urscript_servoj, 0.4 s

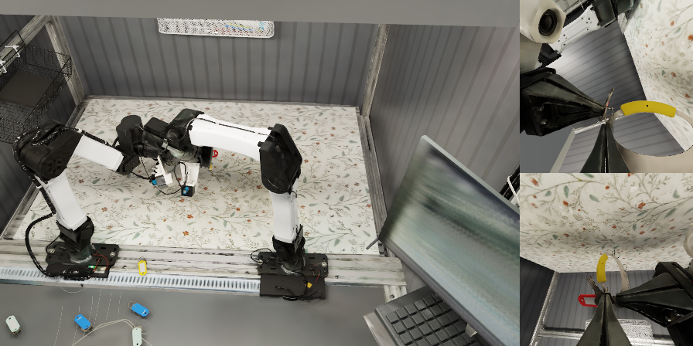R joints 69 96 92 -76 37 -107, 209 -30 217, 60 -8 -79, 12 99 -1, 2. L joints -30 91 35 55 66 116, 234 -4 208, -10 -99 -1, 43 -3 -90, 2. Camera -612 -248 1045, 68 4 -73, 6 -100 0
servoj([1.2057, 1.6780, 1.6053, -1.3351, 0.6431, -1.8618]) # right
rq_move(251) # right
servoj([-0.5234, 1.5931, 0.6153, 0.9685, 1.1572, 2.0295]) # left
rq_move(251) # left

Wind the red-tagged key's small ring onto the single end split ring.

servoj([1.2008, 1.6774, 1.6028, -1.3404, 0.6419, -1.8684]) # right
rq_move(255) # right
servoj([-0.5273, 1.5780, 0.6134, 0.9456, 1.1547, 2.0696]) # left
rq_move(255) # left
